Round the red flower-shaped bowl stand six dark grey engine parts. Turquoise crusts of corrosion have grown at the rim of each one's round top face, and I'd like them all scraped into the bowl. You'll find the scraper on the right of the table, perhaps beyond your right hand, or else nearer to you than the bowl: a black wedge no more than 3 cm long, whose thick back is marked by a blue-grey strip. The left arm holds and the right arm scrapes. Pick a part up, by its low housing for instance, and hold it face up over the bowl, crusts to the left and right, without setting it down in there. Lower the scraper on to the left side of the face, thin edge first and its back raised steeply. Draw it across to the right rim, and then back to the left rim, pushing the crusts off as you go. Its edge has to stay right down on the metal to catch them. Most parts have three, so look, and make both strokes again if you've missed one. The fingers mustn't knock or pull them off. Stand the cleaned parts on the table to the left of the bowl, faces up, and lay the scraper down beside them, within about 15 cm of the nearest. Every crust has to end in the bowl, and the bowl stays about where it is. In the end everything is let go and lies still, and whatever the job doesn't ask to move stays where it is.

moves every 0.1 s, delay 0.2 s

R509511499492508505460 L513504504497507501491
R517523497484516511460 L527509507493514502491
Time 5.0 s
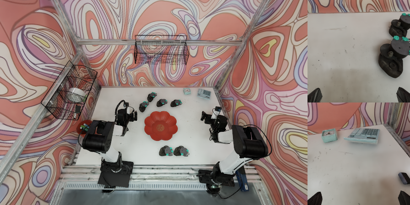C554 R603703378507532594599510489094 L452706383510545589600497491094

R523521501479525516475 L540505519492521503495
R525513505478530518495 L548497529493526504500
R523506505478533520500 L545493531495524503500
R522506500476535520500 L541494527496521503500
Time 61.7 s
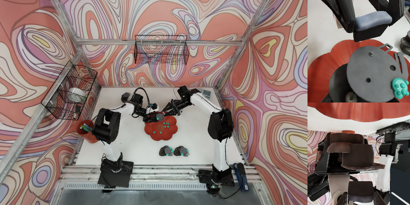C554 R513677358413539470533502406030 L506695360587550493496493400056

R492531498500499497490 L498505501
R491536496498499496490 L498504501
R485527493499497497490 L498504501
R479520490499496497490
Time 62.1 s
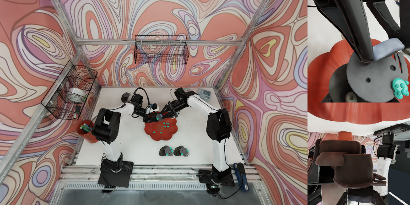C554 R509681356414539468535502406030 L505695360586551493496493400056

R474517486498495496490 L504497500501501497490
R471514484498494495490 L505495500501502496490
R484503479498496495490 L505494500501501495490
R498494474497498494490 L506493500500501495490
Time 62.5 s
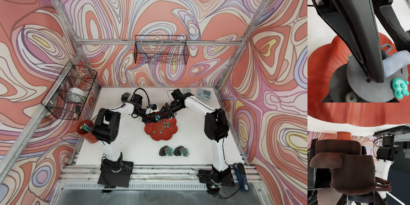C554 R505683355414538466538504408030 L503698361583555495498493400056

R504484475497499495490 L506494499500501496490
R507476479498500495490 L505495499500501497490
R509474488500500496490
R512473497502501498490 L497504499498499502490
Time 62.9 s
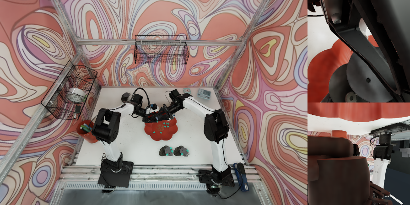C554 R503681351416539463541501409030 L505695361586551494496495400056

R528482518504506499490 L496506498498499503490
R544493536504511499490 L496506498498499504490
R546500538504512499490 L497506498498499503490
R538501531503510499490 L497506498498499503490
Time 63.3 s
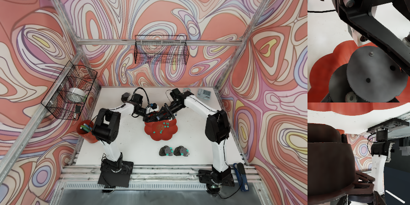C554 R506678351416540464539498408030 L506694361587549494496495400056

R518501513503504499490 L497505500499499503490
R504501501 L497505500499499503490
R500500498 L497504501
R500500498 L498503501
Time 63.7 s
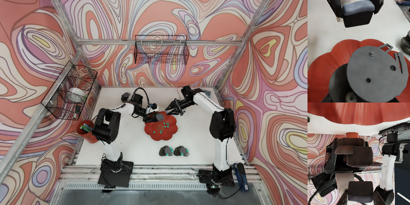C554 R519678361412540475527500404030 L505695361587549493496494400056

hold
hold
hold
hold
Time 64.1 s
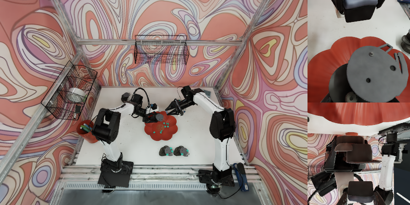C554 R519678361412540475528500404030 L505696360586551493497493400056

hold
hold
hold
hold
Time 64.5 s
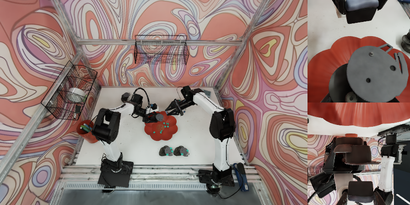C554 R519678361413541474528500404030 L505696361585552494497493400056

L488502506502497499490
L474505511502495499490
L452510519503487499490
L437515523502481499490
